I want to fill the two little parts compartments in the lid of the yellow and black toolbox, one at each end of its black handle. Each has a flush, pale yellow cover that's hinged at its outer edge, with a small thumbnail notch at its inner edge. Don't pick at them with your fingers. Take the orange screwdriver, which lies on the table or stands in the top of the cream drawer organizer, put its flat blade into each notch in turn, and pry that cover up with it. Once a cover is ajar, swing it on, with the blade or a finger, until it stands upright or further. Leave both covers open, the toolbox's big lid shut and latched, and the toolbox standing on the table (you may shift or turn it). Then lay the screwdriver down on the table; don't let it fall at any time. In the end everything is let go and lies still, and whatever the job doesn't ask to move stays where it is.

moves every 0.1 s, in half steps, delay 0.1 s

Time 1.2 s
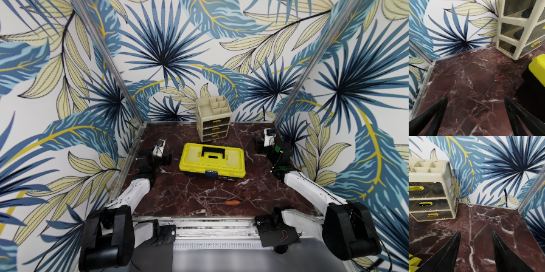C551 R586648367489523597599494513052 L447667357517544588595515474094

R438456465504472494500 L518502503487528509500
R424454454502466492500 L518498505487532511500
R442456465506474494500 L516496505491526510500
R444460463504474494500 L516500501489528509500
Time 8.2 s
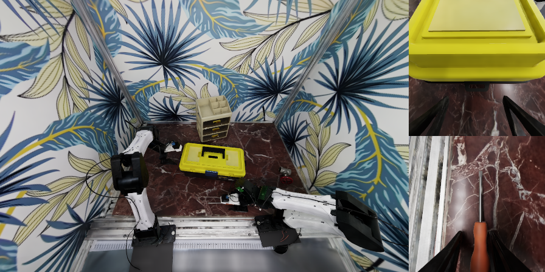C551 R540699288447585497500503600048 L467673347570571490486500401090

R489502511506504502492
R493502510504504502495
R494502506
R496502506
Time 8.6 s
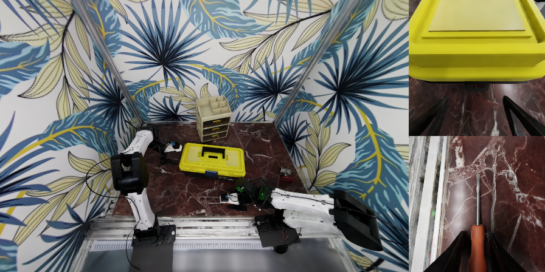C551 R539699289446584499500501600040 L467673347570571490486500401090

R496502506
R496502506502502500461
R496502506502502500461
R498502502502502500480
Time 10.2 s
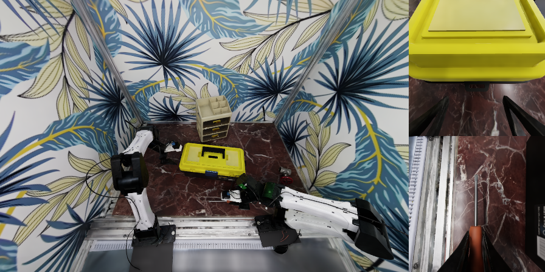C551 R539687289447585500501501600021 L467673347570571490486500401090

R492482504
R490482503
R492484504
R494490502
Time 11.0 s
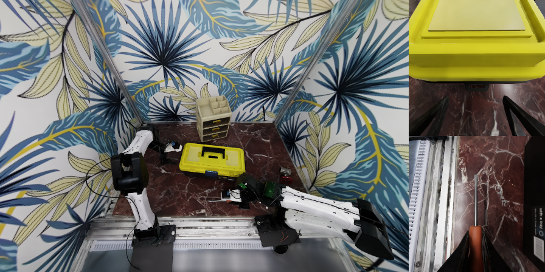C551 R538685289446584500501500600021 L467673347570571490486499401090

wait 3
L514500493
L527498483
L535498478
L539488476
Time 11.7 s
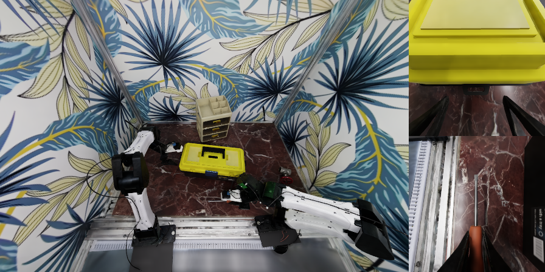C551 R538684289445584500500500600021 L469675346569571488485498401090

L537476478506492498500
L539472476508488498500
L550472467506482498500
L560474465506480496500
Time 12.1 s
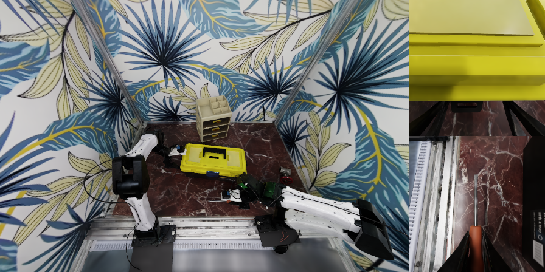C551 R538684289445584500500500600021 L473676342569572489487496401090

L570474464506476496500
L574474468506472494500
L578476472506468492500
L577476478508466492500
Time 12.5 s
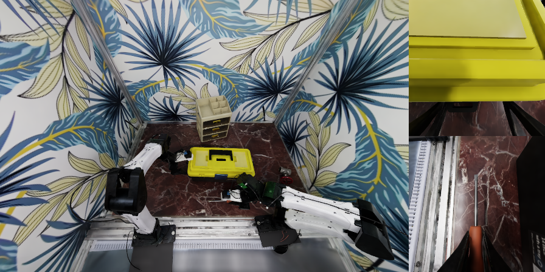C551 R538684289445584500500500600021 L483675333568573495497496400090

L579478484508464492500
L579478488508464494500
L578478496510464495500
L576476500510462495500
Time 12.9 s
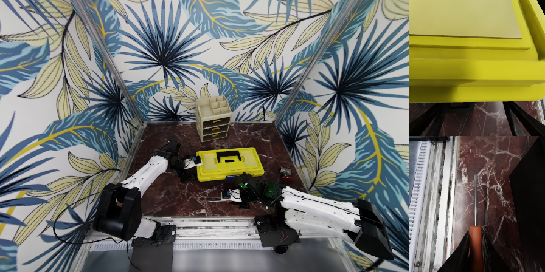C551 R538684289445584500500500600021 L495675324568574502509494401090

L553476513510468493500
L549474517512470493500
L545474520512472493500
L547474514514474493500
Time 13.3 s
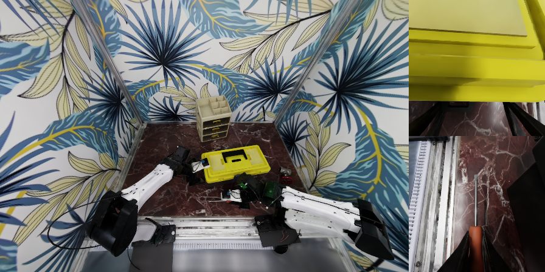C551 R538684289445584500500500600021 L504676321566575509520493402090

L535470516515480491500
L529470520515480491500
L527470519515482491500
L531470518517484491500
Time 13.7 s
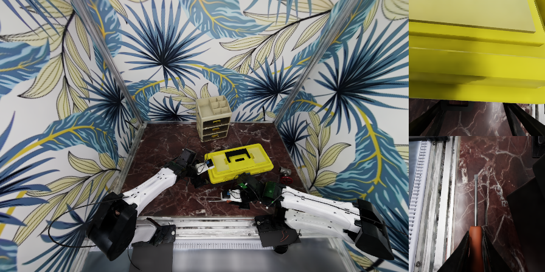C551 R538684289445584500500500600021 L508676320564575513527493404090

L531468516517486491500
L525468517517488489500
L525468517515488489500
L525468517515488489500
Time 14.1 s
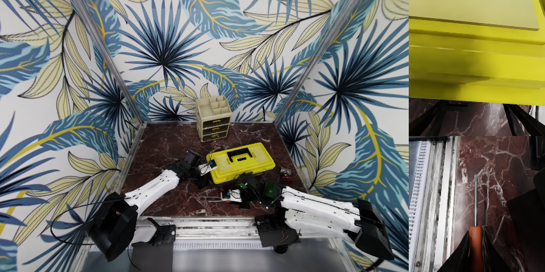C551 R538684289445584500500500600021 L512676319563576516531494405090

L527466517515490489500
L521466519517492489500
L517468519515492489500
L513468521515494489500
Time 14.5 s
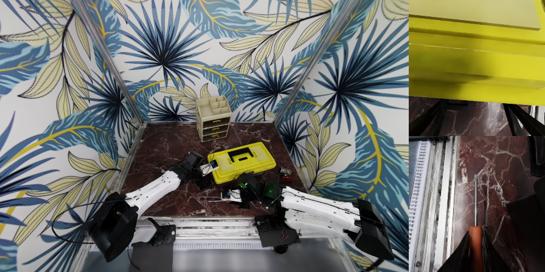C551 R538684289445584500500500600021 L513676319562576518534494406090

L513468521515494489500
L513468519517496489500
L513468519517496489500
L513468519515496489500
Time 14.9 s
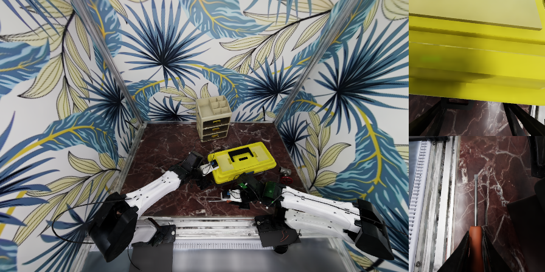C551 R538684289445584500500500600021 L514676319562576519535495407090

L511470517513498489500
L511476515511500491500
L508484508506500494500
L504494504
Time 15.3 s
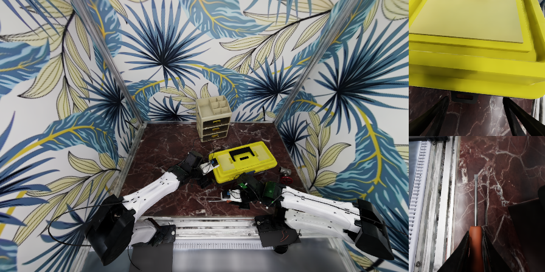C551 R538684289445584500500500600021 L515673321565572524536498407090

hold
hold
hold
R512474499508494496490 L474494491
R524446497516488493490 L451488483
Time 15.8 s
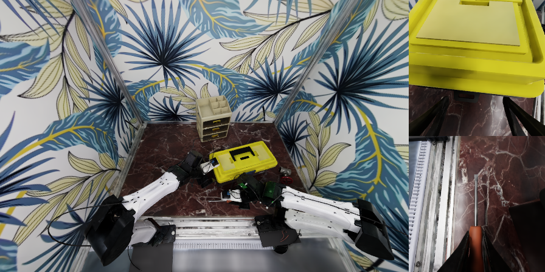C551 R538684289445584500500500600021 L515672322565571525537499407090

R534424496523482489490 L431484474498500500500
R542422502527482487490 L419490472494496504500
R550436505525480481490 L419500470490492505500
R554444507525480477490 L419504470488490507500
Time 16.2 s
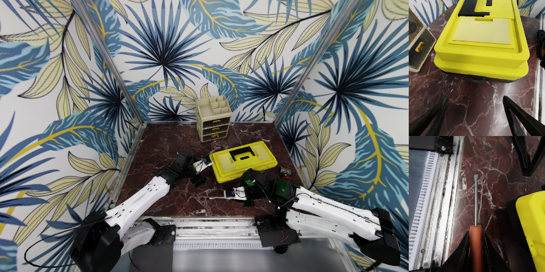C551 R540669291443582507494487599021 L506665322567567532541503409090

R546470504517486479490 L441514471486494507500
R543468512519488479490 L441514473486492507500
R543462518521488479490 L437512477486488507500
R543442528527486481490 L423506480486480505500
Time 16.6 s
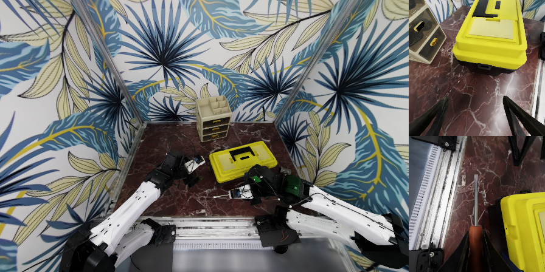C551 R544660293447584512486477596021 L497662322565566537547503412090

R533460522521488485490 L443508479486486505500
R535468526519488481490 L453514478486490505500
R536470530519488475490 L459520478482492505500
R538450542525488475490 L453514480484488503500
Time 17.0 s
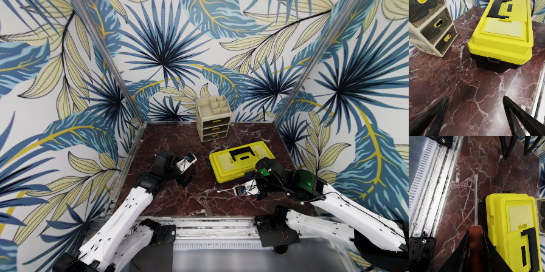C551 R548650298448583520481466592021 L489658322561566544556503417090

R537444550529486475490 L461510480486492503500
R541452554530488472490 L471510478488496503500
R541460552528488469490 L479514481486498503500
R541470558526488465490 L485516483488500503500
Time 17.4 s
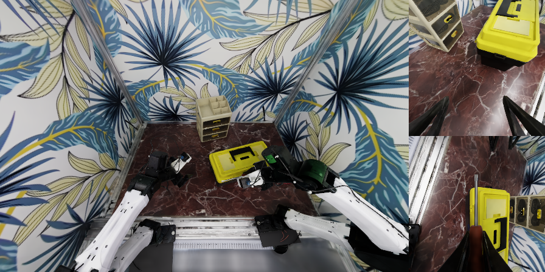C551 R551638307454583531474454585021 L483657322558566547561502421090

R541476564524490463490 L491514483488502503500
R541480566522492463490 L495512484490502503500
R540488570518492461490 L497512484490502501500
R542494570516494461490 L497510486492502502500
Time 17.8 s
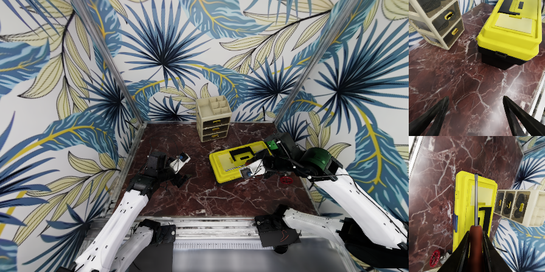C551 R556631318463584541466447578021 L482658322558567547562501422090

R541500566514494463490 L497510486492502502500
R533504550510496468490 L497510488492502502500
R530506540507496472490 L496508492494502502500
R526508533505498476490 L498504496
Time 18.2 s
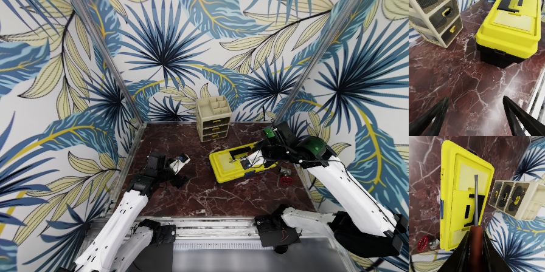C551 R560629328473585546458447574021 L482658320558568545562499421090

R526512531503498478490
R523512527501500480490
R519512525501500482490 L500498504
R515510519501500484490 L500498504
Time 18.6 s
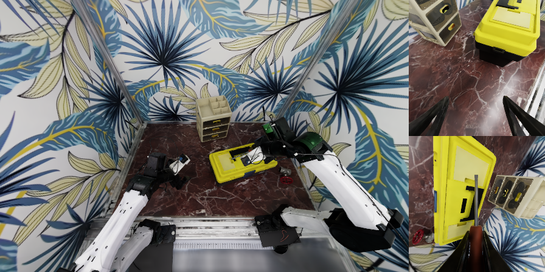C551 R562630332479585548454448572021 L481659319558569543561498421090

R517510517501500484490
R517510517501500486490
R517510519501502486490
R515512517501502488490
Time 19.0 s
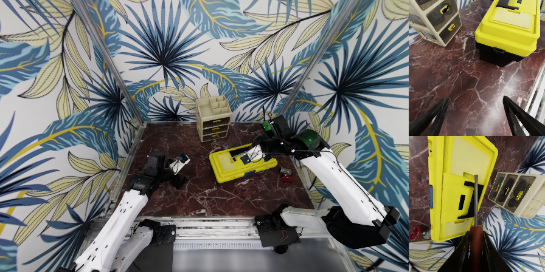C551 R564630335483586549451450571021 L481659320558569543561498421090

R511510513501502490490
R510508509500502492490
R506508506500500492490
R506508506500502492490
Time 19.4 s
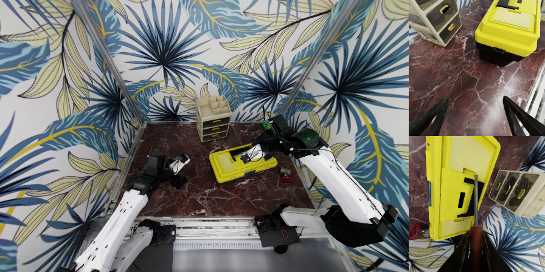C551 R564630336485586549450451571021 L481659320558569543561498421090

R506508506500502494490
R504508504
R502506502
R502504500
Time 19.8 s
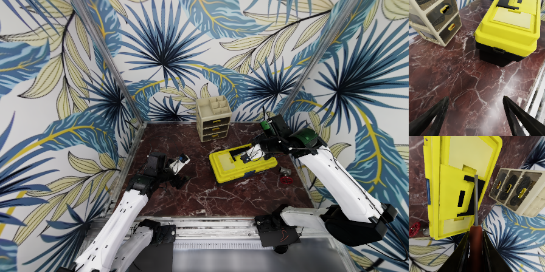C551 R565630337487586549449451571021 L481659320558569543561498421090

R500504500
R500506500
R500506498
R500504498
R500504498
R500504498
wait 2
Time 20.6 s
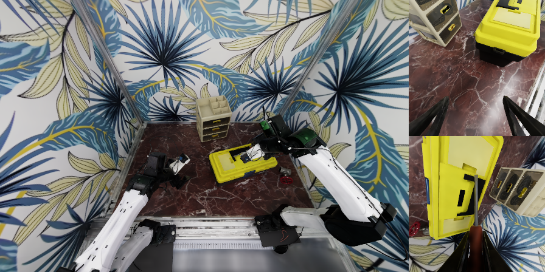C551 R565631337488586549449452571021 L481659320558569543561498421090

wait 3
R500500500
R500502500
R498508500
R498510498
R498514498
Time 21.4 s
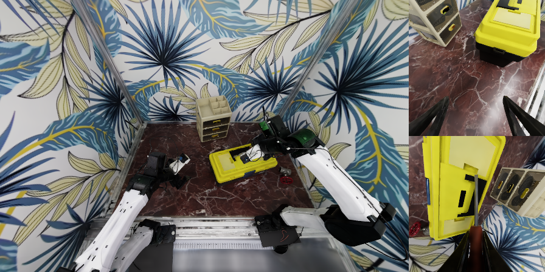C551 R565632337488587549449453572021 L481659320558569544561499421090

R500514498
R500512500
R500510500504502502490
R498508500
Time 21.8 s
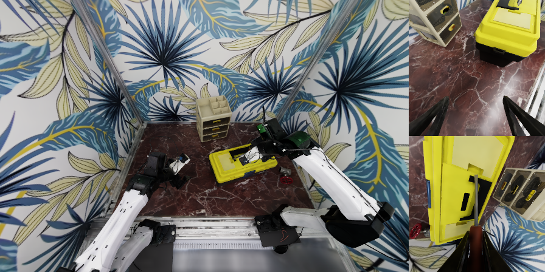C551 R565637337489587547448454572021 L481659320558569544561499421090

R498508500
R498506498
R498506498
R498508496
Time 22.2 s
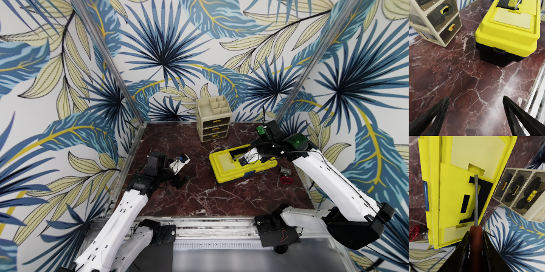C551 R565639337488587548449453572021 L481659320558569544561499421090

R498510496
R498510494
R498512492
R500510492
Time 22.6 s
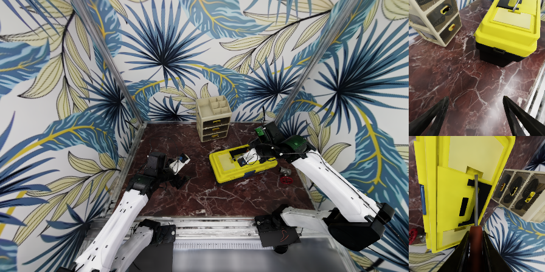C551 R564640338487586549449451571021 L481659320558569544561499421090

R500510492
R502508492
R502508492498504496490
R502506492498504496490
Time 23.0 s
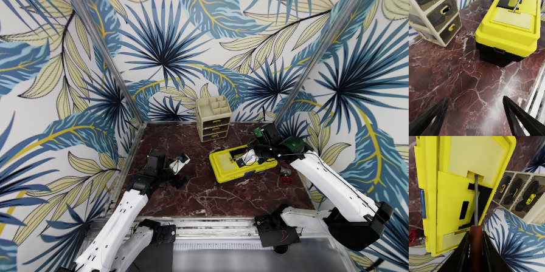C551 R562641337486586549449451571021 L481659320558569544561499421090

R500506492500504496490
R498506492
R496506492
R497506490
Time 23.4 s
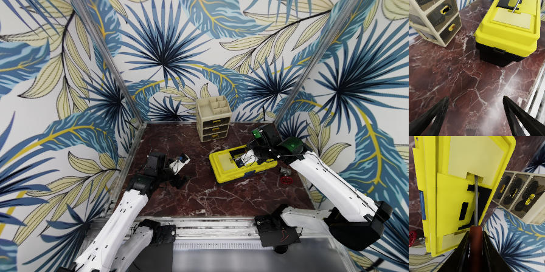C551 R562641337487586550449451571021 L481659320558569544561499421090

R495506490
R495506490496502500490
R495506490494502504490
R497506490494502508490
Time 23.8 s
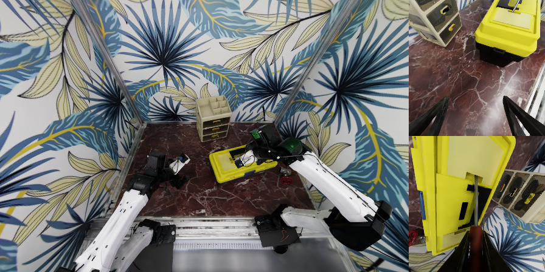C551 R561641337489585551449451571021 L481659320558569544561499421090

R499506490493502512490
R501508490493500516490
R499508490493498522490
R499504490493498524490
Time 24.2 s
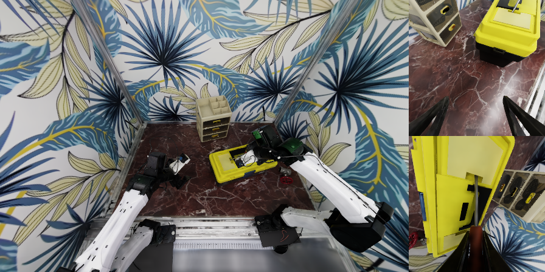C551 R562642337486585550452450572021 L481659320558569544561499421090

R497500490495496524490
R493492490497496524490
R488486491499496526490
R480474491499496524490
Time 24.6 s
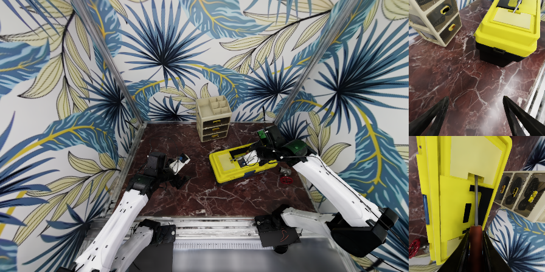C551 R564643336480585548457448574021 L481659320558569544561499421090

R474464491501494522490
R460454490501494518490
R453442488503496516490
R443444485501496514490
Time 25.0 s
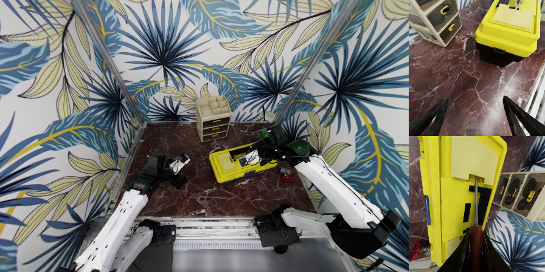C551 R563641336476585547459447574021 L481659320558569544561499421090

R447458485499498512490
R461474488498502508490
R469482488498504506490
R470484490500504506490
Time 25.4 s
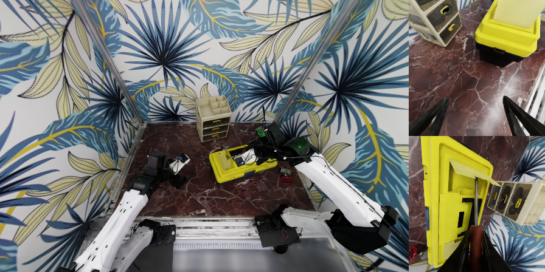C551 R556637334472583547459445573021 L481659320558569544561499421090

R470486492500504508490
R472486493500502508490
R476484495500502508490
R474486497500502508490
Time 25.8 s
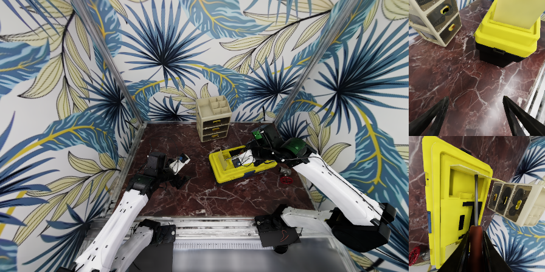C551 R553637333473584547459445573021 L481659320558569544561499421090

R472486497500500508490
R474486497500500508490
R478486497502500508490
R482484499502500508490
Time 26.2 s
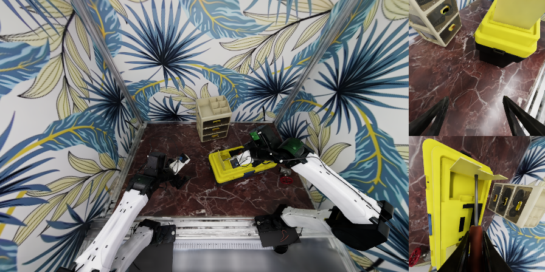C551 R552637332473584547460446574021 L481659320558569544561499421090

R484484499502500508490
R484484499502500508490
R484484499502500508490
R484484501502498508490
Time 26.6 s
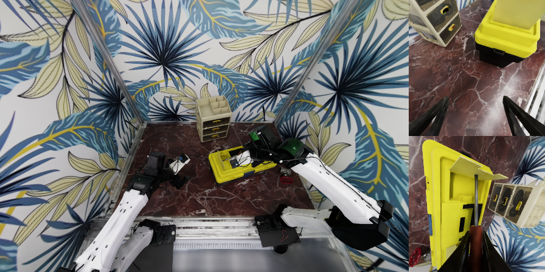C551 R551637332473584547460446574021 L481659320558569544561499421090

R488488501502498506490
R492494502
R494498500
R496500500
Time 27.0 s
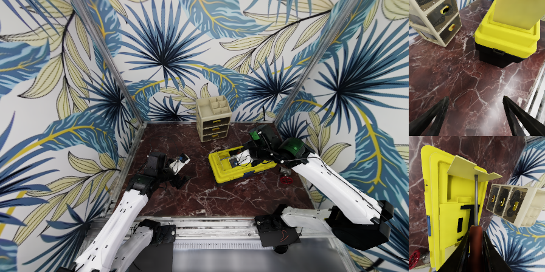C551 R550635332471583548461444573021 L481659320558569544561499421090

hold
hold
hold
hold
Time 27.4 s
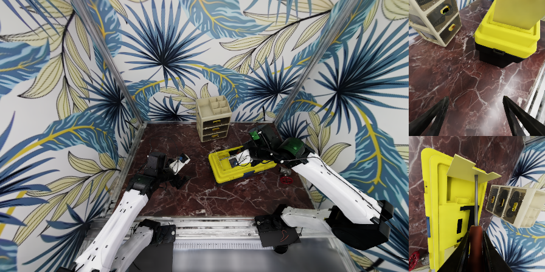C551 R549635332470583548462444573021 L481659320558569544561499421090

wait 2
R522494505
R538488510
R546484510
R552484509
R546488500
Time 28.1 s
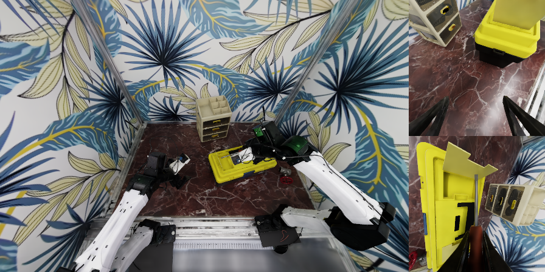C551 R551634334469582548463443573021 L481659320558569544561499421090

R538492494
R531494486492510500490
R525498479484524505490
R525502477479536511490
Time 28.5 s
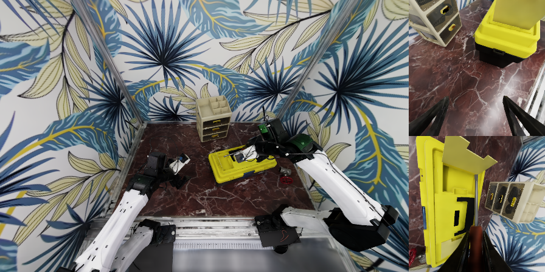C551 R555632335468582547464443574021 L481659320558569544561499421090

R525508477475544513490
R525510481467568526490
R523508485460594540490
R520506491455612552490
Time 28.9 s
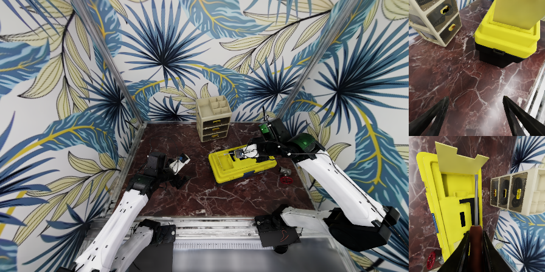C551 R556632333469584545487449585021 L481659320558569544561499421090

R518508493453622558490
R518508493453628560490
R518508495451630562490
R518508495451632562490
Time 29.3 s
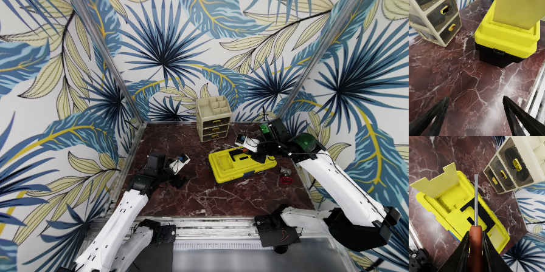C551 R556632333469584545539468587021 L481659320558569544561499421090

R518508495451632562490
R518506495451632562490
R518506497451634562490
R518506497451634562490
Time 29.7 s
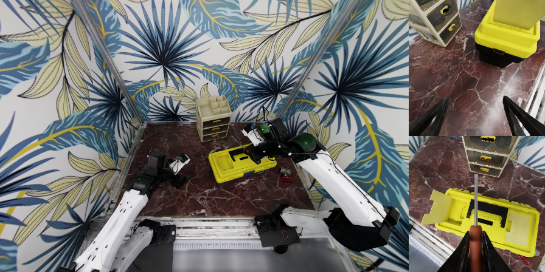C551 R556632333469584544590510543021 L481659320558569544561499421090

R518506497453634562490
R518506499453634562490
R518506499453632560490
R520506499453632560490
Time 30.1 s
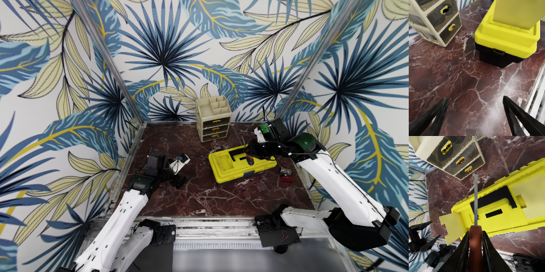C551 R555632333469585543588542480021 L481659320558569544561499421090

R520506499453632560490
R522506495458612546490
R522508491464592532490
R525510489471570519490
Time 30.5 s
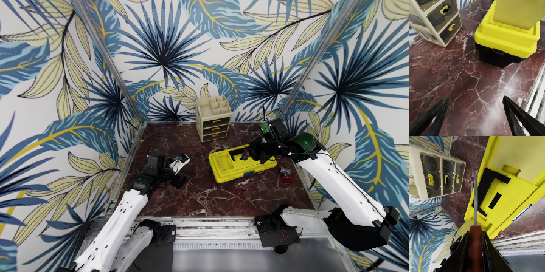C551 R555632333469585542548553430021 L481659320558569544561499421090

R527512487475556511490
R527512489480540503490
R526510491486530499490
R524508493490520495490
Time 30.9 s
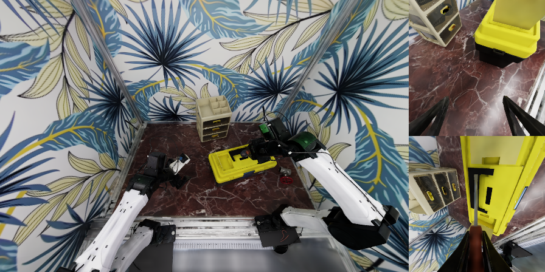C551 R556632332470586540523548415021 L481659320558569544561499421090

R524510493494514494490
R524508495494510492490
R522508495497508490490
R524508495497508490490
